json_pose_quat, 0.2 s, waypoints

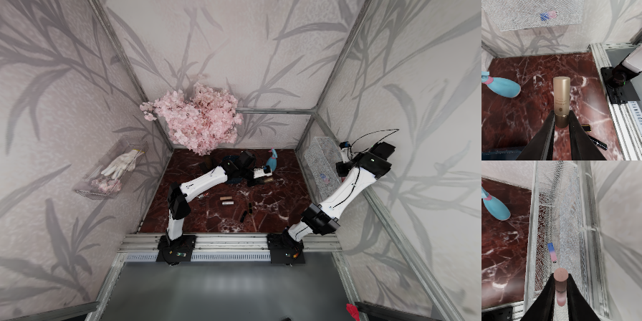R 255 -541 381, 58 -28 -76, -2 -94 33, 17. L 255 -172 252, 0 -78 -62, -100 4 -5, 19. Camera -131 -36 899, 64 -2 -77, -1 -100 2
{"right": {"position": [0.255, -0.541, 0.381], "rotation": [0.162, 0.938, 0.044, 0.304], "gripper": 0.017}, "left": {"position": [0.255, -0.172, 0.252], "rotation": [0.296, 0.615, -0.658, 0.318], "gripper": 0.019}}

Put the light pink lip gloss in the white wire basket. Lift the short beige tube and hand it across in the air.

{"right": {"position": [0.256, -0.547, 0.371], "rotation": [0.147, 0.943, 0.045, 0.295], "gripper": 0.010}, "left": {"gripper": 0.005}}
